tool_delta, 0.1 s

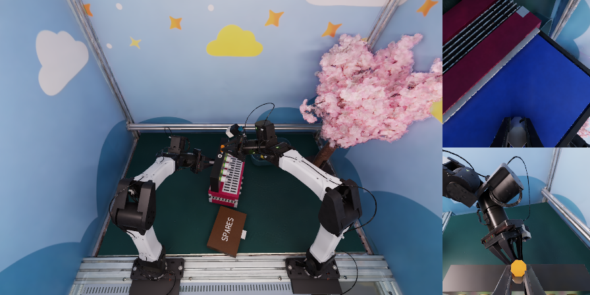R 19 613 518, -92 33 22, 24 0 97, 14. L -35 724 527, 87 44 24, 16 -70 69, 16. Camera 903, 1 76 65, 100 -1 0

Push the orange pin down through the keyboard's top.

R495502512501501500486 L500502499499500501484
